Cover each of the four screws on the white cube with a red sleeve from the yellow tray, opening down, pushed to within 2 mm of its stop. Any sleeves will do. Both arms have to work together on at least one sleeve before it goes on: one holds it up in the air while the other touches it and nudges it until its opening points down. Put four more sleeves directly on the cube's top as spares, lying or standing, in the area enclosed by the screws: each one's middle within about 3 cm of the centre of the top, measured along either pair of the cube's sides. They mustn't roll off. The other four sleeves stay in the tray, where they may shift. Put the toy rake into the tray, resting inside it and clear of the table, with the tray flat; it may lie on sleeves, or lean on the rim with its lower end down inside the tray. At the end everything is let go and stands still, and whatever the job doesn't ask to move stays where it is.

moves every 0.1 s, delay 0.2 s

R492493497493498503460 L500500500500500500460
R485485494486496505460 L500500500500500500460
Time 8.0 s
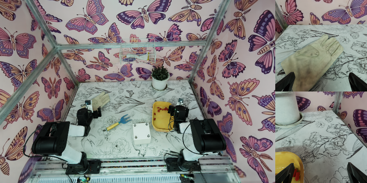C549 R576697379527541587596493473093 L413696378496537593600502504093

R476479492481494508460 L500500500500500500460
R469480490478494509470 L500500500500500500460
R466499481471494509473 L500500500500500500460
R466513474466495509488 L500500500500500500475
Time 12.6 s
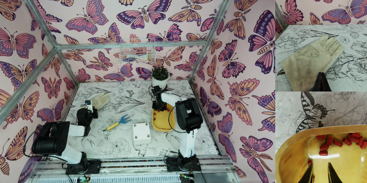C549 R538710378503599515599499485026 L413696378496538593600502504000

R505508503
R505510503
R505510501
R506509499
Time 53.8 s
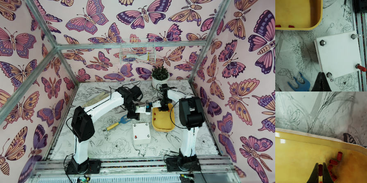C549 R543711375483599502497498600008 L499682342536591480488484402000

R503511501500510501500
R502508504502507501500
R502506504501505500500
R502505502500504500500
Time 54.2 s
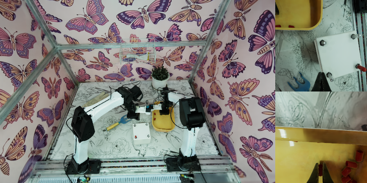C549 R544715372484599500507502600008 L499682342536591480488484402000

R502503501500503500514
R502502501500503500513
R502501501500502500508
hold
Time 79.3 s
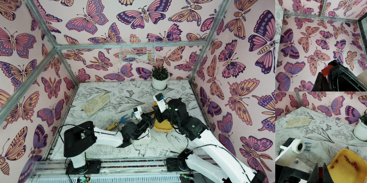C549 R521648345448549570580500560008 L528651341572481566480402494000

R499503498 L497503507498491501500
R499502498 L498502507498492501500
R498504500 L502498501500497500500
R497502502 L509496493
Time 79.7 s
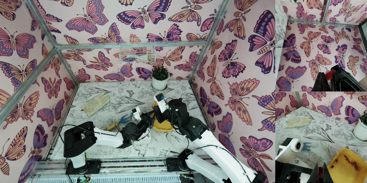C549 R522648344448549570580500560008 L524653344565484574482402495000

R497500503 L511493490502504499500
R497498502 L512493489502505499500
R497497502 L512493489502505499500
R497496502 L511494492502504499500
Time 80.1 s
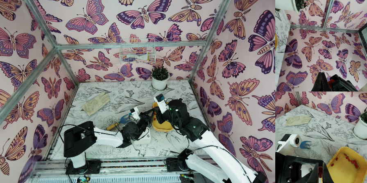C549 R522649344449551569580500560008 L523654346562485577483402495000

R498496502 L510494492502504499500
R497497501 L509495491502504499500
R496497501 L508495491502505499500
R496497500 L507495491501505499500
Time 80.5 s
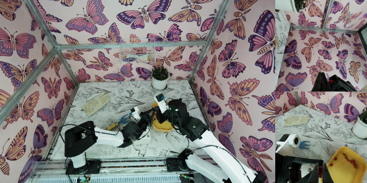C549 R523649344450551570581499559008 L524653346562485577483402494000

R496497500 L507496491501505499500
R496497500 L507500491501505499500
R496497500 L507504490501505499500
R496497500 L511504486501505499500
R496497500 L513504482501505500500
R496497501 L516503478501505500500
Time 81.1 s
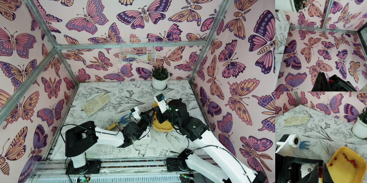C549 R523649344450551570581499558008 L524653346561484577482402494000

R495495501502498502500 L518500476501506501500
R495494502502499502500 L517498477501506501500
R494493502503498503500 L516493479501508501500
R495493502503498503500 L515488481502508500500
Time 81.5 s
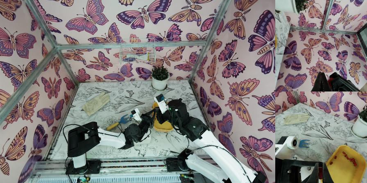C549 R523649344451552570581499558008 L525655344559484579482402493000

R499497500 L498494503
R502501500 L486500520499495503500
R503502499 L484502522498494503500
R503503499 L484501521498493502500
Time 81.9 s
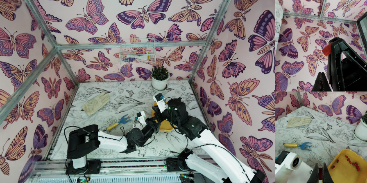C549 R521648345447549569580500561008 L533651334569480569479402493000

R503503499 L484500518498493502500
R503504499 L484499517498493501500
R502505499 L484499517498493501500
R502505499 L484498517498493501500
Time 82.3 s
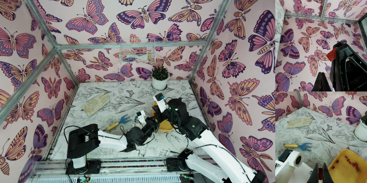C549 R521647345447548570580500561008 L533651335570481569481402493000

R502505500 L486499515498494501500
R502505500 L490503510498495501500
R501505500 L494508505498497501500
R501505500 L496508502
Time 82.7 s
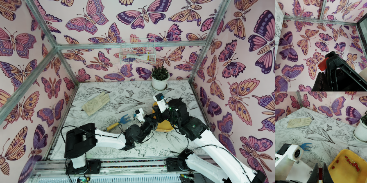C549 R521647345447548570580500560008 L530649339567481572481402493000

R501503500 L498505501
L499502501
hold
hold
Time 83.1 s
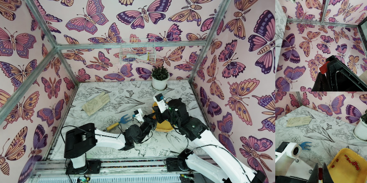C549 R522649344448550569580500560008 L529651339566483573482402494000

hold
L500498501
L498495503
L497496505
L495497506
L496497505
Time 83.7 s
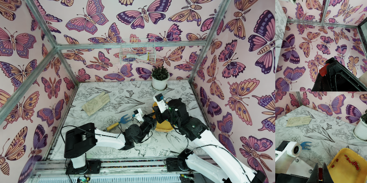C549 R522649344448550569580500560008 L529651340565483574481402494000

L495498506
L494499508
L493499509
L492500510
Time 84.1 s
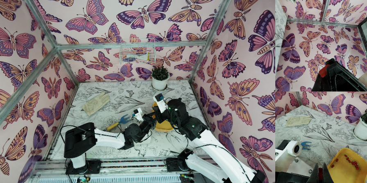C549 R522649345448550569580500560008 L529651340567483572482402494000

L492500510
L492500509500497500500
L492500510499496500500
L492500510499496500500
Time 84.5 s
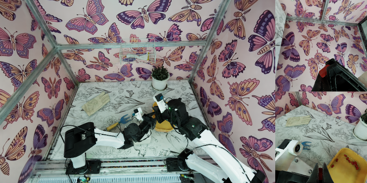C549 R522649345448550569580500560008 L529651340569482570481402494000

L492500510499496500500
L492500510499496501500
L493500509499496501500
L493501508499496501500
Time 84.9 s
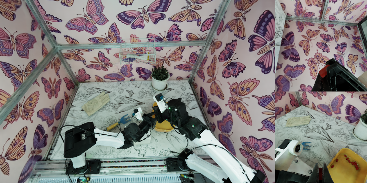C549 R521648345448549570580500560008 L528650341569482570481402494000

R501502498 L494503508499496501500
R501503498 L495503507499496501500
R502503498 L495503507499496501500
R502503498 L495503507499496501500
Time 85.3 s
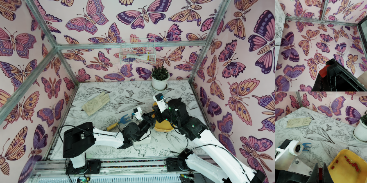C549 R521648345447548570580500560008 L528650341569482570481402494000

R502503498 L495503507499496501500
R502503498 L495503507499496501500
R501503498 L493505509499496501500
R501503498 L492506512499496501500
R502503498 L491506512500496501500
R502503498 L491506513499495500500
R502503498 L491506513499495500500
R501503498 L491506513499494501500
R502503498 L491507513499494501500
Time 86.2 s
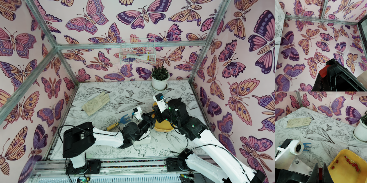C549 R521648345447548570580500560008 L528650341570482569481402494000

R502503498 L491506513499494501500
R502503498 L491506513499494501500
R501503498 L491506513499493501500
R502503498 L491507513498493501500
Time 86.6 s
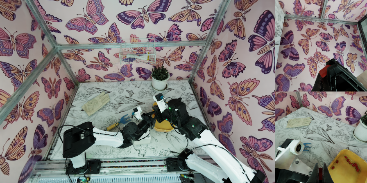C549 R521648345447548570580500560008 L528650341571481568480402494000

R502503498 L493506511498493501500
R502503498 L495505509498493501500
R501503498 L496505507499493501500
R502503498 L496505507499493501500
R502503498 L495505508499493501500
R502503498 L495505508499493501500
R501503498 L495504508499493501500
R502503498 L495505507499493501500
R502503498 L495505507498493501500
R502503498 L495505508499493501500
R501503498 L495505508499493501500
R501503498 L494506510499493501500
R502503498 L491507513499493501500
R502503498 L490508516499493501500
R502503498 L488509518499493501500
R502503498 L487509519498493501500
R502504498 L487510519498493501500
R502504497 L487510519498492501500
R502503497 L487510519498491502500
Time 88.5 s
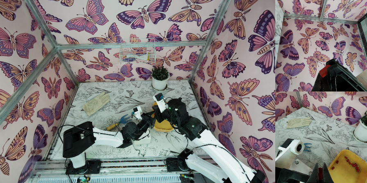C549 R521648345447548570580500560008 L528650341571481567480402494000

R502504497 L488510519498491502500
R502504497 L488510519498491502500
R502504497 L488510519498491502500
R502504497 L488510519498491502500
R502504497 L489510517498491502500
R502504497 L490510515497491502500
R502504497 L492509513497491502500
R502504497 L493508511497491502500
R502504497 L495508509498490502500
R502504497 L496507507498490502500
R502504497 L496507507498491502500
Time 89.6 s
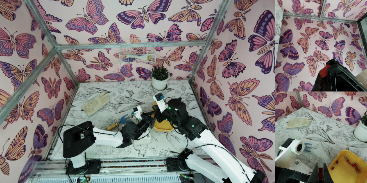C549 R521647345447548570580500560008 L528650341572480567479402493000

R503504497 L497507507498492502500
R503504497 L497506507498492502500
R503504497 L497506507498492502500
R503504497 L497506507498493502500
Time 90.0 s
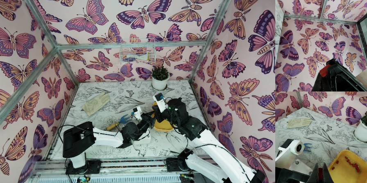C549 R521648345447548570579500561008 L527650341571481568479402494000

R503503498 L498506508498493502500
R503503498 L498506508499493502500
R503503498 L498506508499493502500
R503503498 L498506508499493502500
R502503498 L495506511499493502500
R502503497 L493507514499493502500
R502503497 L491507517499493502500
R503503498 L489508519499493502500
R503503498 L487509522498493502500
R503503498 L485509524498493502500
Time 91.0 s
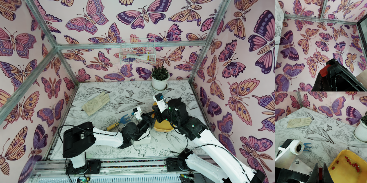C549 R521648345447548570580500561008 L527650341571481568480402494000

R502504497 L484510524498492502500
R502504496498501498500 L484510524498491502500
R503505496497500498500 L484511523497490502500
R503505496497500498500 L485510523497489502500
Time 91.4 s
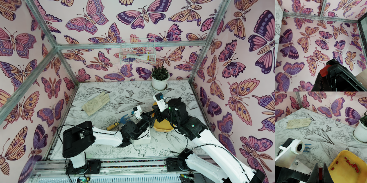C549 R521647346447547570580500560008 L527650341573480565480402493000

R502505495497500498500 L485510522497489501500
R502505495497500498500 L485509522497489501500
R503505496497500498500 L485509522497489501500
R503505495497500498500 L485509522497489501500
R503505495497500498500 L489508517498489501500
R503504495497500498500 L491507514498489501500
R503505495497500498500 L492507512498489501500
R503505495497500498500 L494506510498489501500
R503505495497500498500 L495506508498489501500
R503505495497500498500 L497505506498490501500
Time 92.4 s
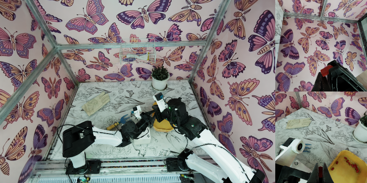C549 R521647346447548570580500560008 L527650342572481566480402494000

R503504496497501498500 L499504504498491501500
R504503496 L500504504499492501500
R503503497 L500503505499492501500
R504502498 L500502505499493501500
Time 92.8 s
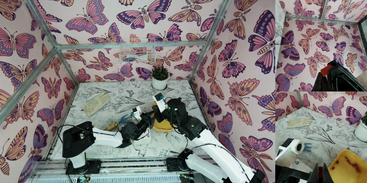C549 R521648345447549569579500561008 L527651341570482569480402495000

R504501498 L500502506500494501500
R503501498 L500501506500494501500
R503500499 L500500506500494500500
R503500499 L500500506500494500500
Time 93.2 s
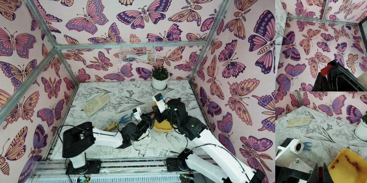C549 R521648345447550569579500561008 L527652341570483569481402495000

R503500499 L500500507500494500500
R503500499 L500500507500494500500
R503500499 L497500509500494500500
R503500499 L495501512500494500500
R503500499 L493501515500494500500
R503500499 L491502518500494500500
R503500499 L489502520500494500500
R502500498 L487503522500493500500
R502500498 L485504524500492500500
R501500497 L483504526499491500500
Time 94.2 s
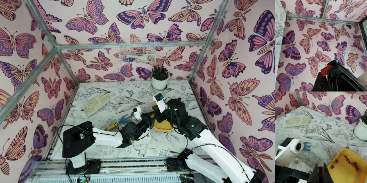C549 R521648345448549570580499560008 L527651341572483567481402495000

R501501497 L483505525499491500500
R501501496 L483505524499490500500
R500501496 L483505524498489500500
R500501496 L483504523498488499500
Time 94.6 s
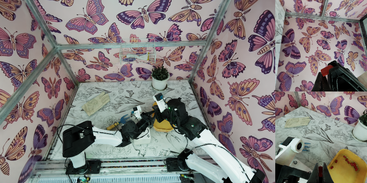C549 R521648346449549571581499559008 L527651342574482565481402494000

R500501496 L484504522498488499500
R500502496 L485504521498489499500
R500502495 L488503516498489499500
R500502495 L491502513498489499500
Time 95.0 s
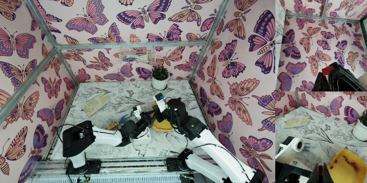C549 R521648346449549571581499559008 L527652342574482565481402494000

R500502496 L493501510498489499500
R500502495 L495501508499490499500
R500502495 L497500504499491499500
R500502496 L500499501499492499500
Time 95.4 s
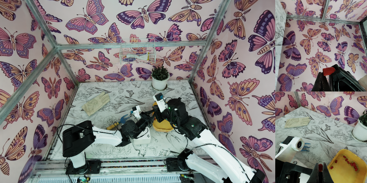C549 R521648346449549571581499559008 L526652343571483568482402495000

R500502497 L502498499500493499500
R500501498 L504497498500494499500
L504496499501495499500
L504496500501496499500
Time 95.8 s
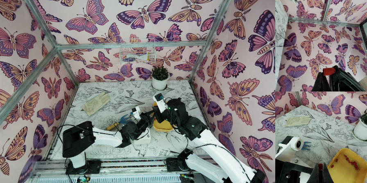C549 R521648344448550569580499560008 L526653343569484571482402495000

L504496500501496499500
L504496500501497499500
L504496500501497499500
L504496500501497499500
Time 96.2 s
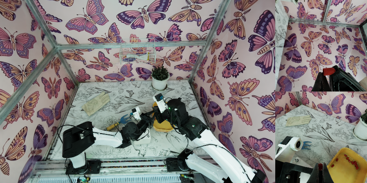C549 R521648344448551569580500560008 L526653342568485571482402496000

L504496500501498499500
L503497500
L502497499
L502497498
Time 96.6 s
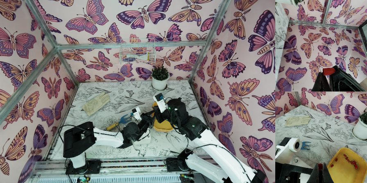C549 R522648345450550570581499559008 L526652343566484574483402495000

L502497498
L502497498
L502497498
L502497498
